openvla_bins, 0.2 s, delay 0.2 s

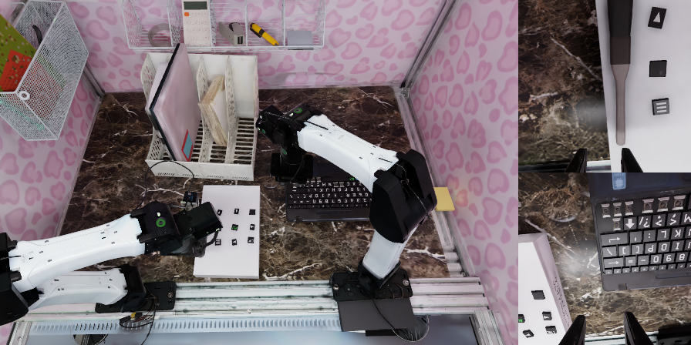R 82 26 832, 3 51 86, 100 5 -6, 30. L -172 178 797, 1 27 96, 100 9 -3, 28. Camera 875, -2 -50 -87

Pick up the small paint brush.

128 128 128 128 128 128 84 130 135 136 128 127 127 75
